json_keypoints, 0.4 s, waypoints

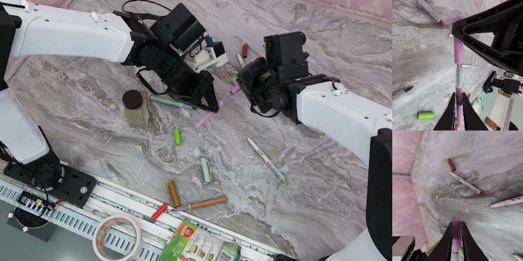R 348 -24 86, 45 49 -74, -27 -72 -64, 16. L 257 23 89, 1 -68 -74, -26 -71 65, 10. Camera -84 -78 703, 40 16 -90, 38 -93 0
{"right": {"points": [294.3, -83.0, 175.2, 353.0, -10.9, 97.2, 343.3, -36.4, 74.4]}, "left": {"points": [255.6, 103.8, 177.2, 253.4, 11.8, 98.8, 261.1, 33.2, 79.2]}}

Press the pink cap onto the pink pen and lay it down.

{"right": {"points": [280.4, -77.4, 172.1, 333.9, -9.2, 88.5, 328.5, -23.6, 75.7]}, "left": {"points": [272.0, 99.8, 181.5, 273.6, 10.9, 100.2, 279.0, 25.2, 87.3]}}
